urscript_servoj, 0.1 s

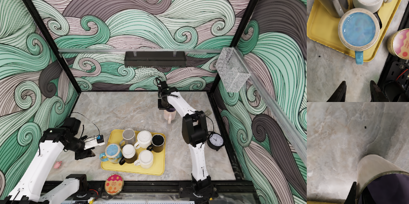R joints 21 125 112 -59 7 20, 473 -147 122, 34 0 -94, 0 -100 0, 8. L joints 0 57 54 -80 18 70, 151 249 163, 10 -31 -94, -95 -32 0, 39. Camera -133 -67 898, 65 0 -76, 0 -100 0
servoj([0.3670, 2.1834, 1.9468, -1.0221, 0.1146, 0.3438]) # right
rq_move(232) # right
servoj([-0.0035, 0.9981, 0.9341, -1.3948, 0.3224, 1.2180]) # left
rq_move(148) # left

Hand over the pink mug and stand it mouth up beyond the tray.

servoj([0.3669, 2.1788, 1.9425, -1.0451, 0.1134, 0.3484]) # right
rq_move(255) # right
servoj([-0.0058, 1.0048, 0.9319, -1.3972, 0.3216, 1.2071]) # left
rq_move(147) # left
